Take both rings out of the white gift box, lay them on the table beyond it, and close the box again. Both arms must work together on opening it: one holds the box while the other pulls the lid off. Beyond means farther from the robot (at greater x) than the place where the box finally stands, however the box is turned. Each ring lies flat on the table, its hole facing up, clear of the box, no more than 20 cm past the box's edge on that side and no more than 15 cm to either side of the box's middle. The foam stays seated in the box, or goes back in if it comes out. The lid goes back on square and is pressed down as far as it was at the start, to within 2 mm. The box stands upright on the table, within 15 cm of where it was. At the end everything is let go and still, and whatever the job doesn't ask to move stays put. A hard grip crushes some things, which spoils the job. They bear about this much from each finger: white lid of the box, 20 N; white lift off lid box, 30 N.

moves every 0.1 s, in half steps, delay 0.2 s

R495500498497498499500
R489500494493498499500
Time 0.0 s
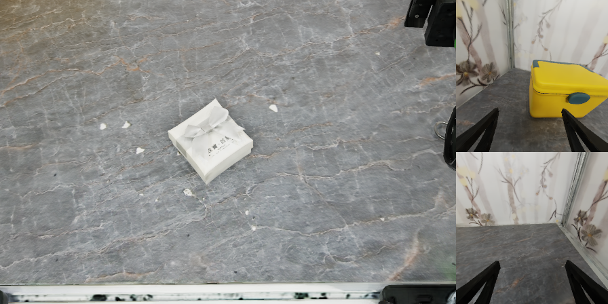C564 R564639376506513599600500494095 L400640376475514596596489526095

R475500486485494495500
R462500481480490493500
R449508475468488489500
R443520471455486486500
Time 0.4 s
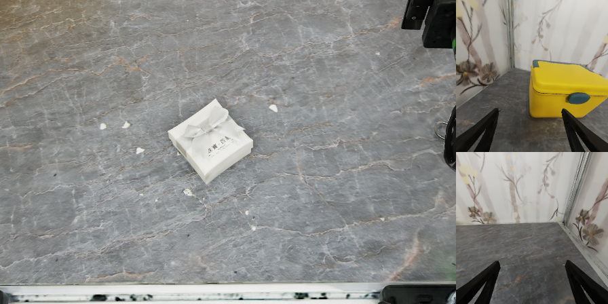C564 R561638375503516599600500497095 L400640376475514596596489526095

R436530465448486482500
R438540458440486481500
R439552451435486479500
R441552446435488477500
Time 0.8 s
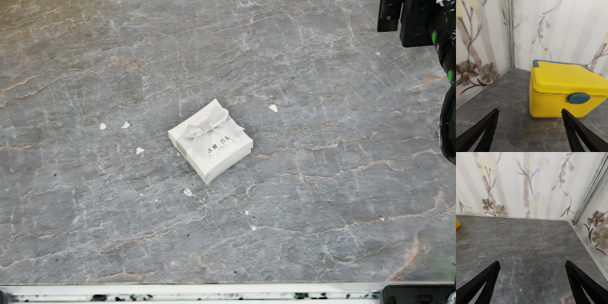C564 R550634372494528596600495508095 L400640376475514596596489526095

R444544443436488476500
R444538441439488477500
R448534441442488478500
R448538441441488477500
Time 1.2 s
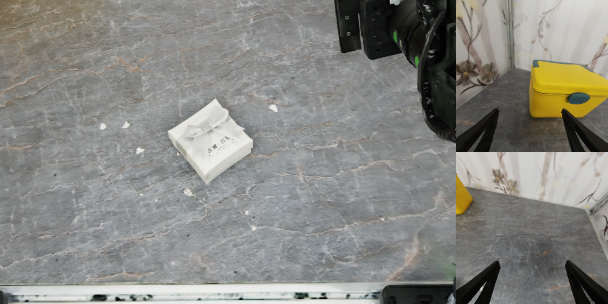C564 R537636366487553584597490521095 L400640376475514596596489526095

R450534440441488477500
R450528440441488477500
R449524439443488478500
R448522437443488478500
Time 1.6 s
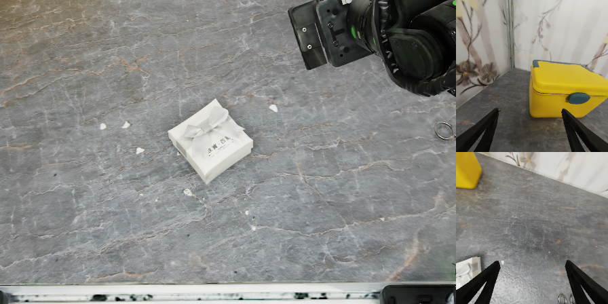C564 R525638360485574566593488535095 L400640376475514596596489526095

R447526433444488479500
R445526434444488479500
R444532432449488480500
R444534430449488482500
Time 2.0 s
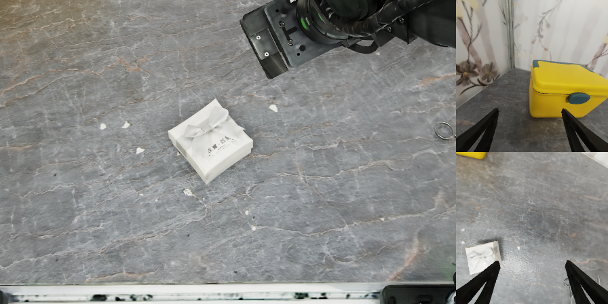C564 R514640354488589545588489545095 L400640376475514596596489526095

R444540430455490484500
R444540432457490485500
R463530446469494487500
R468526453471496488500
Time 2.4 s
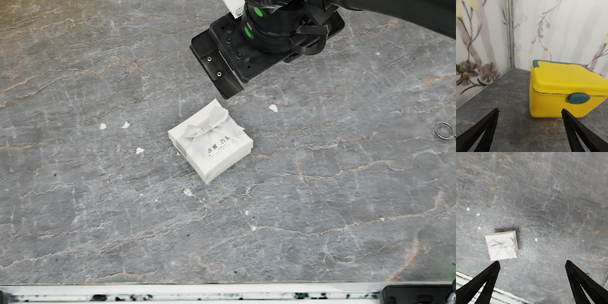C564 R502644346492597525583493555095 L400640376475514596596489526095

R473522459477498490500
R469522461477498490500
R479520465481498490500
R485518467481498490500
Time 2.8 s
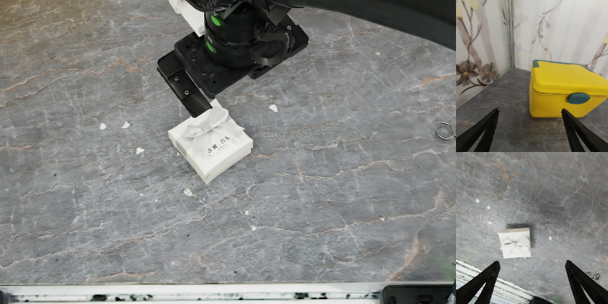C564 R495648342494599514581496558095 L400640376475514596596489526095

R491514471484498492500
R489514474484498492500
R491514473485498491500
R491514473485498491500
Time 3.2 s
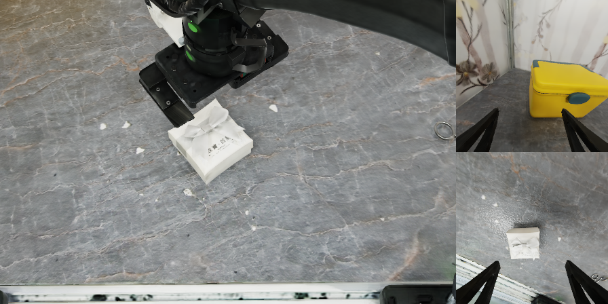C564 R491650339495600509580499560095 L400640376475514596596489526095

R494514474485498491500
R494512474485498491500
R497512476487500490500
R502508478490500491500
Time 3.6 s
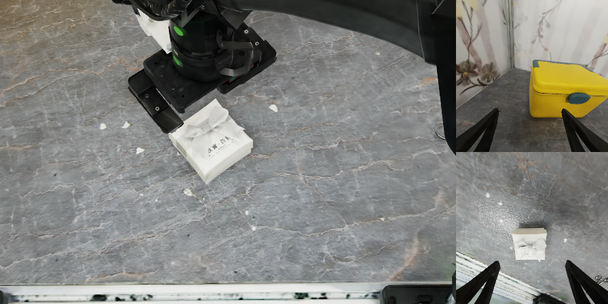C564 R488652338496600505579500561095 L400640376475514596596489526095

R507508480490500491500
R510506483493500492500
R509506485493500492500
R509506485493500492500
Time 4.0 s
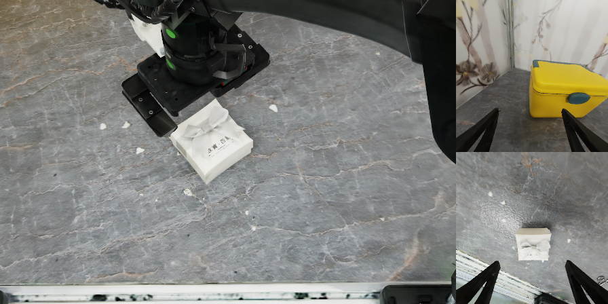C564 R487652337497600503579501561095 L400640376475514596596489526095

R509506485493500492500
R507506486493500492500
R504504490496500495500
R503502492
R503498497
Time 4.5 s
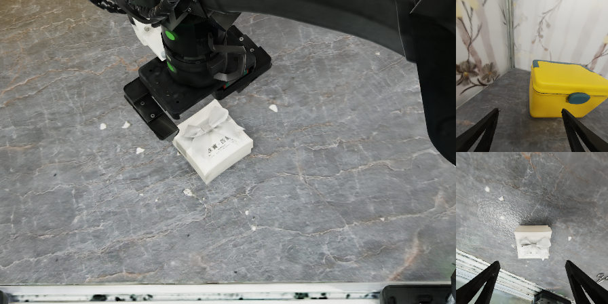C564 R488653336499600501579500561095 L400640376475514596596489526095

hold
hold
hold
hold
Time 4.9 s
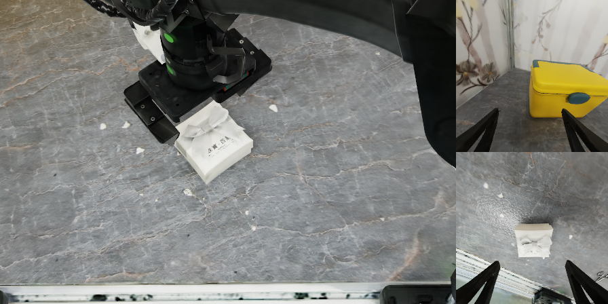C564 R488653335500600500579500561095 L400640376475514596596489526095

R500506500
R502512499
R504528498
R506544498
R503554501
R499558503
R494556507502500504495 L507500501500504500500
R492558507502500504495 L515502500498508501500
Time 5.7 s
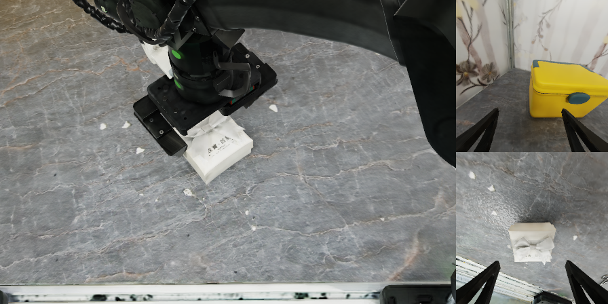C564 R490659334502600499579499561095 L400640376475514596596489526095

R490548508502500504494 L533504502499516503500
R494538507503500503495 L546508501497522503500
R494526507 L570512502496534506500
R496520506 L583514503495542509500
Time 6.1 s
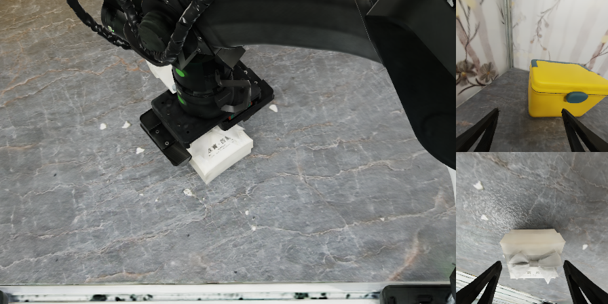C564 R490666334501600499579500561089 L401640376478514597596488524095

R498516505501500502495 L596516502493548509500
R501516502500500500495 L603516499494552511500
R503516501 L575514500495538509500
R503516501499500498494 L576514495495538509500
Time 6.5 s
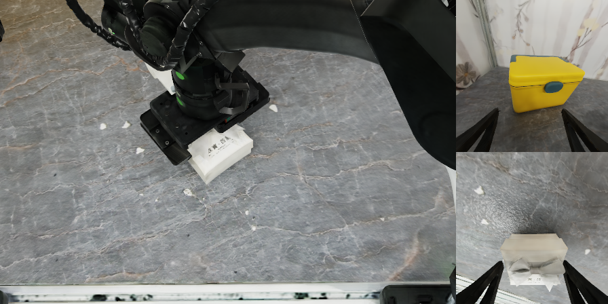C564 R489667334499600500579500561084 L413642377496516599599491505095

R503516501499500498495 L581516491495542509500
R504514500499500498494 L598514486497550510500
R503508501500500500494 L602516480497554510500
R501502502500498500494 L574510485499540507500
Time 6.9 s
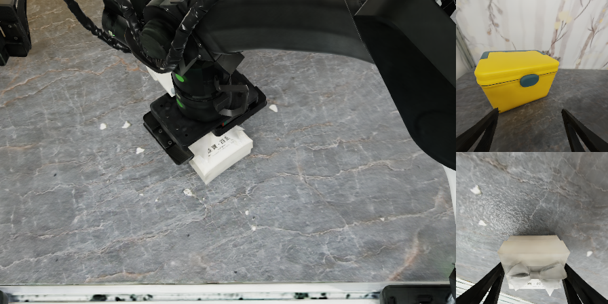C564 R489668334500600500579500561077 L424644375515519597599493486095

R499496503500498500495 L575506483500540506500
R501492502 L580506478500544506500
R499492503 L566506482500536506500
R503474503 L571506478500538506500
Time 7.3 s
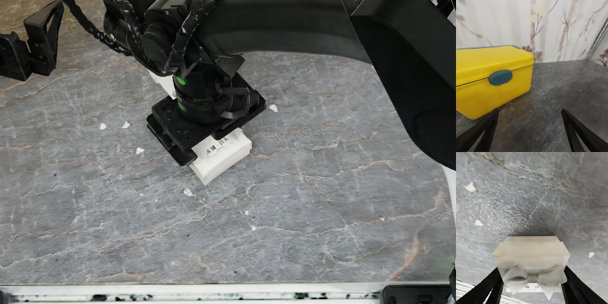C564 R489669334500600500579500561073 L436646372535521591594495466095

R506456504501500502507 L577504471502542506500
R511440506497504508500 L588506462502550506500
R513426510495508515500 L591506454502554506500
R513422512493516526500 L589504449504556505500
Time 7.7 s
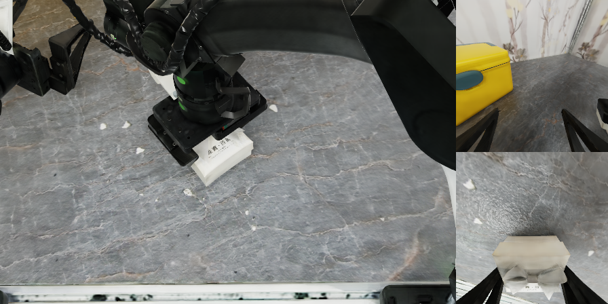C564 R490668334501600498579500561073 L446648368551523583586496449095

R511424511491522536500 L589502442506556504500
R511436506487526542500 L585502438505556502500
R513450501483526544500 L581500435505556502500
R508454503485528547500 L575498431506556500500
